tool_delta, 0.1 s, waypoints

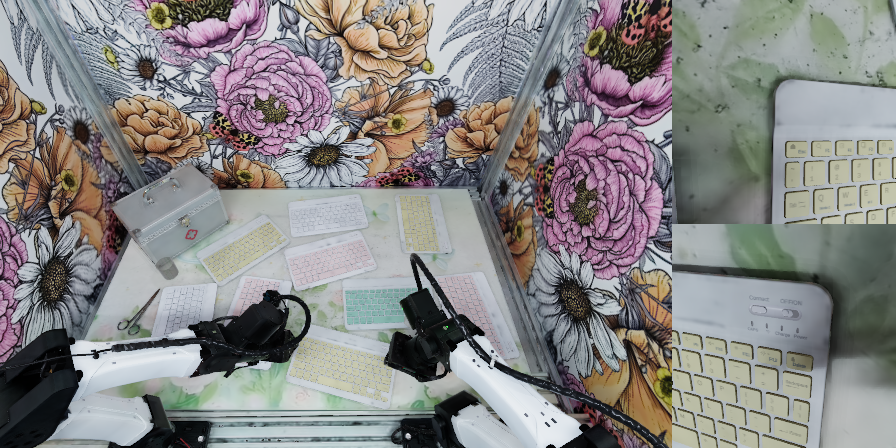R 132 816 285, -32 94 11, 91 34 -23, 40. L -117 822 334, 43 82 38, 90 -36 -23, 41. Camera 877, 0 76 65, 100 0 0

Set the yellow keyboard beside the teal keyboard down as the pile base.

R493503501499496501499 L507507498498501499499
